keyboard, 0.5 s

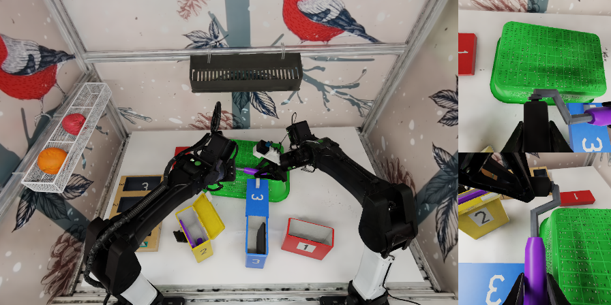R 78 698 482, -83 56 3, 7 4 100, 21. L -36 672 479, 15 77 62, 99 -13 -8, 23. Camera 894, -2 78 63, 100 3 0

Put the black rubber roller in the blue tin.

R> a1 r1 s2 q1 j1 x21 L> a2 r4 s5 i2 q1 l1 x23
